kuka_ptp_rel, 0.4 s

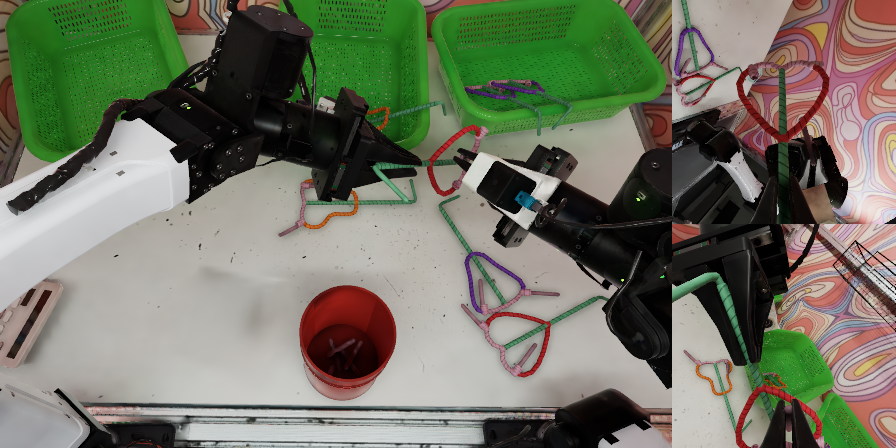R joints 19 46 37 -4 -24 -47, 270 -141 277, 71 68 -19, 61 -46 65, 4. L joints -39 95 78 -15 50 -96, 271 -77 268, -4 -94 -34, 51 -32 80, 7. Camera -16 15 690, 45 -3 -89, -1 -100 3

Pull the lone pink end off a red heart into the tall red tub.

R: PTP_REL {A1 0.20, A2 0.16, A3 -0.01, A4 0.14, A5 0.31, A6 0.27}
R: GRIP(1.1)
L: PTP_REL {A1 0.13, A2 -0.11, A3 -0.21, A4 0.31, A5 -0.12, A6 -0.35}
L: GRIP(3.6)
